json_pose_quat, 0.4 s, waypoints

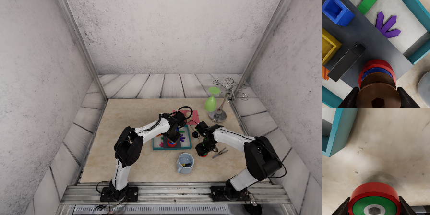R 228 -198 39, -1 0 -100, 50 -86 0, 62. L 297 -1 90, 15 -13 -98, -70 -72 0, 49. Camera -144 76 886, 67 0 -74, 0 -100 0
{"right": {"position": [0.228, -0.198, 0.039], "rotation": [0.001, 0.965, 0.261, -0.006], "gripper": 0.062}, "left": {"position": [0.297, -0.001, 0.090], "rotation": [0.035, 0.922, -0.374, 0.093], "gripper": 0.049}}

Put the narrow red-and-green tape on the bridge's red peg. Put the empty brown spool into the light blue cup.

{"right": {"position": [0.246, -0.254, 0.103], "rotation": [0.001, 0.965, 0.261, -0.002], "gripper": 0.021}, "left": {"position": [0.257, -0.019, 0.156], "rotation": [0.039, 0.921, -0.375, 0.100], "gripper": 0.006}}
